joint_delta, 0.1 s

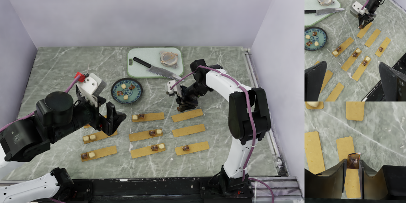R joints 13 108 77 -53 -36 -81, 331 -152 67, -7 59 -80, 99 11 0, 21. L joints -54 47 69 -41 -9 -11, 167 99 351, 67 -67 -32, -67 -73 14, 88. Camera -179 6 955, 52 -3 -85, -2 -100 3

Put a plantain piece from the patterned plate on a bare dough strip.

R483503483465472417497
